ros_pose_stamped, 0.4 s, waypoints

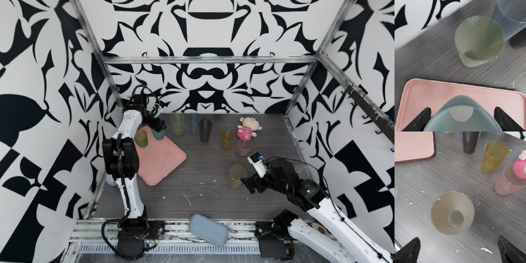R 188 -174 194, 58 43 -69, 60 -80 1, 90. L 501 274 168, 45 -33 -83, -60 -80 -1, 78. Camera -146 61 896, 63 0 -78, 0 -100 0
right_pose: {position: {x: 0.1877, y: -0.1744, z: 0.1936}, orientation: {x: -0.871, y: -0.296, z: -0.374, w: 0.120}}
right_gripper: {position: 0.0900}
left_pose: {position: {x: 0.5006, y: 0.2739, z: 0.1680}, orientation: {x: 0.906, y: -0.306, z: 0.278, w: 0.091}}
left_gripper: {position: 0.0776}

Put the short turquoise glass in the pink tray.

right_pose: {position: {x: 0.1823, y: -0.1691, z: 0.1803}, orientation: {x: -0.877, y: -0.287, z: -0.368, w: 0.118}}
left_pose: {position: {x: 0.5038, y: 0.2865, z: 0.1723}, orientation: {x: 0.897, y: -0.323, z: 0.283, w: 0.100}}
left_gripper: {position: 0.0709}
